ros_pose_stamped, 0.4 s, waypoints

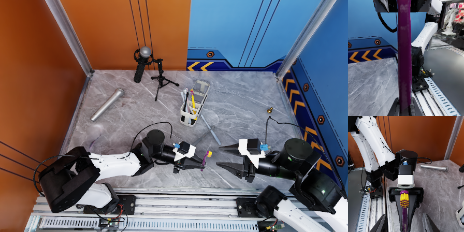R 101 -94 312, 24 95 -20, 97 -25 1, 42. L 113 -46 200, -27 -96 -5, -96 27 -1, 11. Camera -98 44 849, 53 1 -85, 2 -100 0
right_pose: {position: {x: 0.1009, y: -0.0944, z: 0.3119}, orientation: {x: -0.610, y: -0.477, z: -0.501, w: 0.385}}
right_gripper: {position: 0.0419}
left_pose: {position: {x: 0.1128, y: -0.0462, z: 0.2003}, orientation: {x: 0.437, y: -0.579, z: 0.418, w: 0.547}}
left_gripper: {position: 0.0110}

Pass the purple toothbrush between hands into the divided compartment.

right_pose: {position: {x: 0.1011, y: -0.0943, z: 0.3117}, orientation: {x: -0.610, y: -0.478, z: -0.500, w: 0.386}}
left_pose: {position: {x: 0.1138, y: -0.0462, z: 0.1983}, orientation: {x: 0.444, y: -0.578, z: 0.414, w: 0.546}}
left_gripper: {position: 0.0000}
